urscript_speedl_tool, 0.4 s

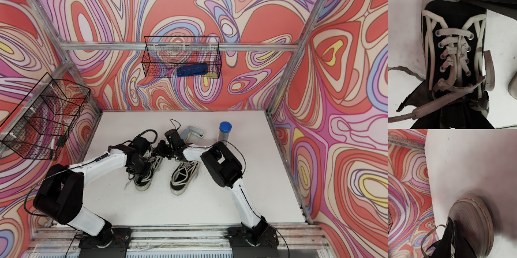R -207 824 516, -80 54 27, 54 84 -7, 3. L -247 821 388, 3 99 15, 97 0 -23, 31. Camera 873, 0 78 63, 100 0 0

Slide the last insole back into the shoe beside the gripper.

speedl(in_tool([0.000, 0.002, 0.001, 0.00, 0.00, 0.00]), a=5) # right
rq_move(247) # right
speedl(in_tool([-0.011, -0.003, 0.009, 0.00, -0.20, -0.01]), a=5) # left
rq_move(142) # left
